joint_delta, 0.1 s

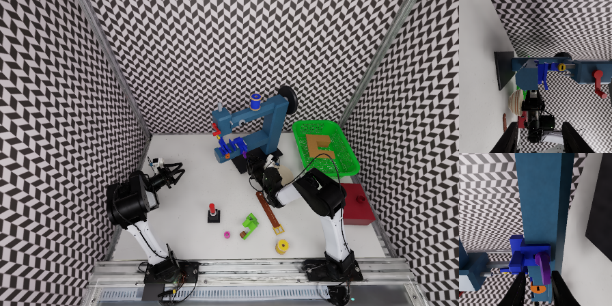R joints 36 123 52 73 9 91, 452 -10 138, 89 45 1, 0 2 -100, 31. L joints 24 110 36 75 77 -89, 385 298 154, 60 -80 0, -1 0 100, 44. Camera -120 72 884, 63 1 -78, -1 -100 -2

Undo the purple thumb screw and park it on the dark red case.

R497508513487498499499 L500500500500500500501
